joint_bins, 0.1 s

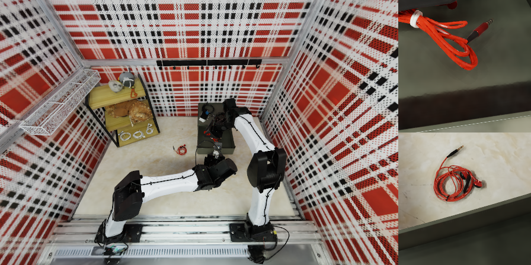R joints 12 114 110 -62 -40 -54, 430 -109 212, 18 68 -71, 96 -28 -3, 34. L joints -69 122 97 -19 -51 -36, 313 -152 173, 89 -15 -44, -17 -99 -1, 28. Camera -51 -69 794, 64 0 -77, -1 -100 -1

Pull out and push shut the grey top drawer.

128 128 126 129 128 128 0 128 128 128 128 128 128 0
